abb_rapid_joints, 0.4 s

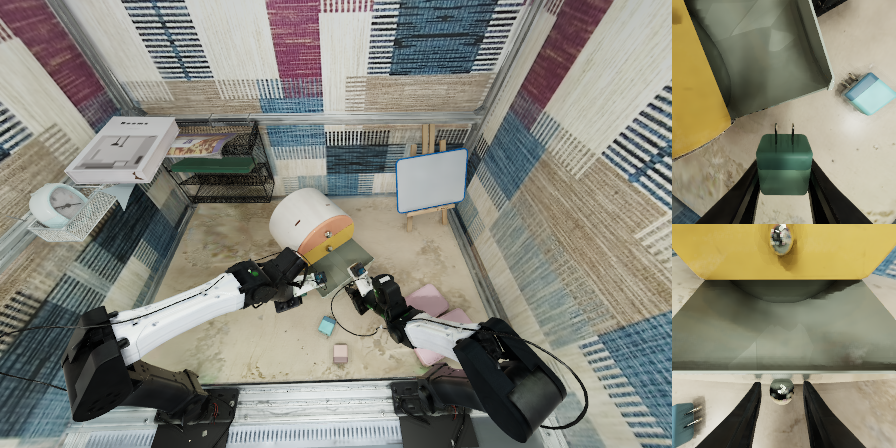R joints 29 78 18 29 -7 -4, 295 -119 62, 67 51 -53, 60 -80 -1, 44. L joints -48 89 66 -45 -9 30, 258 59 111, 33 -17 -93, -92 -27 -28, 41. Camera -42 -62 800, 63 -1 -78, -3 -100 -1
T_ROB_R: MoveAbsJ [28.7,78.2,18.5,28.5,-6.7,-3.9], vmax, fine, tool0;
T_ROB_R: g_MoveTo 44.4;
T_ROB_L: MoveAbsJ [-47.7,89.0,66.0,-45.2,-8.7,30.0], vmax, fine, tool0;
T_ROB_L: g_MoveTo 40.9;

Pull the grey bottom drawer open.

T_ROB_R: MoveAbsJ [28.6,76.6,18.3,26.8,-6.8,-4.7], vmax, fine, tool0;
T_ROB_R: g_MoveTo 45.8;
T_ROB_L: g_MoveTo 29.1;
